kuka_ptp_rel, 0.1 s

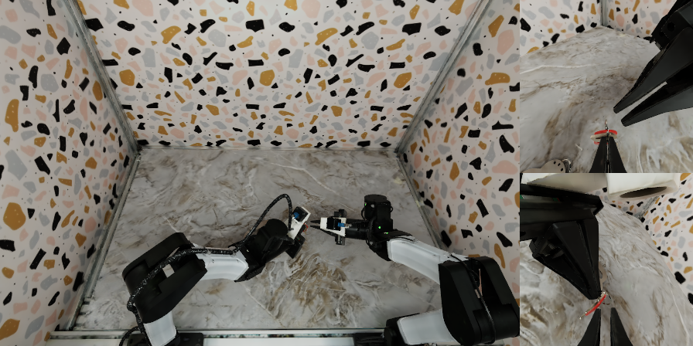R joints 9 84 35 12 -56 -60, 304 -113 132, 31 89 -34, 88 -13 45, 10. L joints -54 101 45 34 -4 -2, 297 -75 119, 61 -71 -36, -75 -66 2, 2. Camera -115 75 875, 64 -2 -77, -1 -100 2

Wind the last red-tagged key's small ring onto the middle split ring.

R: GRIP(8.8)
L: PTP_REL {A1 -0.11, A2 0.06, A3 0.05, A4 0.03, A5 -0.10, A6 -0.04}
L: GRIP(0.0)
